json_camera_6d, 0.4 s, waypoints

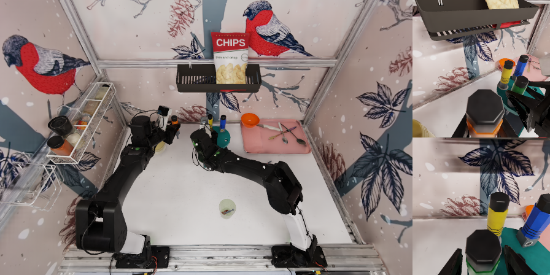R -4 -32 897, 0 -57 82, 100 -3 -2, 46. L -133 -55 819, 54 -44 72, 83 42 -36, 26. Camera 885, 0 -65 -76
{"right": {"position": [-0.004, -0.032, 0.897], "rotation": [-0.031, -0.820, -0.572, 1.000, -0.026, -0.017], "gripper": 0.046}, "left": {"position": [-0.133, -0.055, 0.819], "rotation": [0.144, -0.791, -0.594, 0.831, 0.423, -0.361], "gripper": 0.026}}

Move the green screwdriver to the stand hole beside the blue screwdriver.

{"right": {"position": [-0.006, -0.031, 0.898], "rotation": [-0.035, -0.821, -0.570, 0.999, -0.028, -0.022], "gripper": 0.000}, "left": {"position": [-0.132, -0.055, 0.819], "rotation": [0.151, -0.792, -0.592, 0.831, 0.426, -0.358], "gripper": 0.000}}
